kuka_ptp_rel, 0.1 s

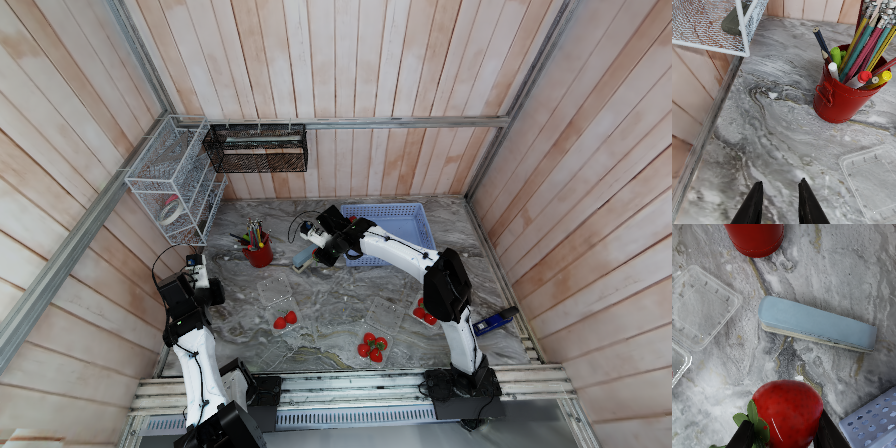R joints 45 122 106 -43 -7 -12, 363 87 139, 26 45 -85, 86 -52 -1, 36. L joints 33 47 32 -23 19 13, 261 408 172, 80 13 -59, 17 -99 0, 26. Camera -125 51 900, 63 -2 -78, -3 -100 -1

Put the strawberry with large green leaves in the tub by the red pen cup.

R: PTP_REL {A1 3.18, A2 0.29, A3 -1.88, A4 2.27, A5 1.51, A6 2.10}
R: GRIP(32.7)
L: GRIP(24.7)
